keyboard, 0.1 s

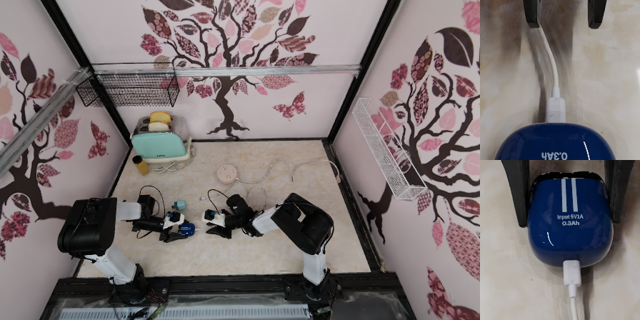R -134 829 334, -87 50 -1, -1 1 100, 27. L -240 850 336, 84 54 3, 3 0 -100, 56. Camera 869, -1 77 64, 100 1 0

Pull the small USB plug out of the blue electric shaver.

R> a4 f1 L> x41
